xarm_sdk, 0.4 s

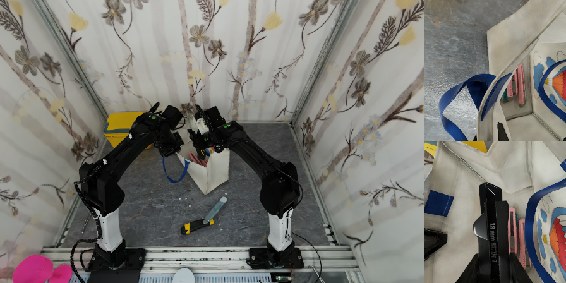R 412 2 220, 38 51 -77, 53 -80 -27, 32. L 378 98 202, 22 -14 -97, 44 -87 23, 12. Camera -126 -51 892, 63 -1 -78, -1 -100 1
right.set_servo_cartesian([412.5, 2.3, 220.2, -160.5, -35.4, 21.7])
right.set_gripper_position(276)
left.set_servo_cartesian([377.9, 98.2, 202.4, 166.7, -7.3, 28.9])
left.set_gripper_position(107)

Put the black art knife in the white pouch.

right.set_servo_cartesian([414.0, 3.4, 218.5, -160.5, -35.3, 21.7])
right.set_gripper_position(473)
left.set_servo_cartesian([377.7, 98.3, 202.3, 166.7, -7.3, 28.9])
left.set_gripper_position(0)
